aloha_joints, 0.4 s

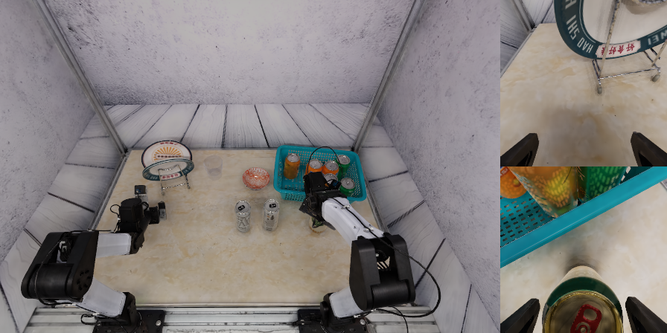R joints 8 84 54 -39 21 41, 326 -320 98, 38 -31 -87, -61 -79 1, 82. L joints 0 88 24 34 -7 0, 384 329 70, 86 12 -50, 11 -99 -6, 88. Camera -140 -64 884, 66 0 -75, 0 -100 -1
[0.009, 1.539, 0.425, 0.590, -0.118, -0.007, 1.00, 0.141, 1.473, 0.950, -0.681, 0.364, 0.716, 0.93]

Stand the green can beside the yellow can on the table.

[0.009, 1.539, 0.425, 0.590, -0.118, -0.007, 1.00, 0.154, 1.436, 1.012, -0.793, 0.366, 0.720, 0.94]
